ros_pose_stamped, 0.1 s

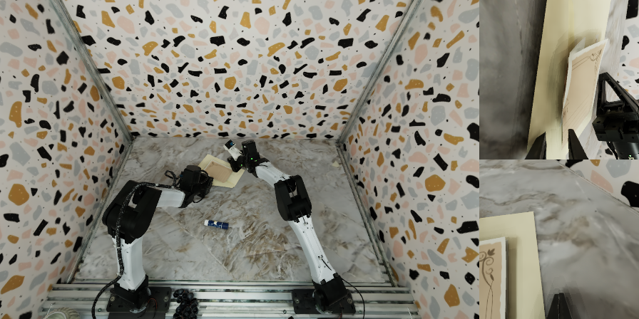R 601 32 13, 52 65 -55, 78 -63 0, 0. L 467 112 23, 69 -37 -62, 55 -28 79, 19. Camera -85 -14 871, 63 -1 -78, 1 -100 1
right_pose: {position: {x: 0.6008, y: 0.0318, z: 0.0129}, orientation: {x: -0.795, y: -0.381, z: -0.427, w: 0.202}}
right_gripper: {position: 0.0000}
left_pose: {position: {x: 0.4667, y: 0.1123, z: 0.0231}, orientation: {x: 0.769, y: 0.466, z: 0.223, w: 0.377}}
left_gripper: {position: 0.0190}

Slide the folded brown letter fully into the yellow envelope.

left_pose: {position: {x: 0.4714, y: 0.1100, z: 0.0170}, orientation: {x: 0.770, y: 0.469, z: 0.221, w: 0.372}}
left_gripper: {position: 0.0201}
